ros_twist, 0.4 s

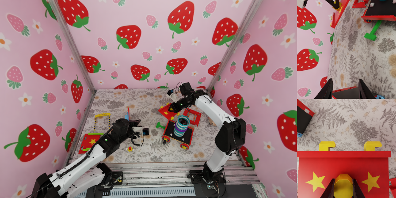R 375 -112 188, 25 47 -85, 64 -74 -22, 26. L 254 105 201, 71 -55 -45, -59 -12 -80, 38. Camera -132 66 863, 67 -2 -74, -2 -100 1

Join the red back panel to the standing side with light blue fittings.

right_twist: {linear: {x: -0.045, y: 0.104, z: -0.020}, angular: {x: 0.18, y: 0.17, z: 0.39}}
right_gripper: {position: 0.000}
left_twist: {linear: {x: -0.005, y: -0.021, z: -0.003}, angular: {x: 0.23, y: -0.16, z: -0.38}}
left_gripper: {position: 0.033}
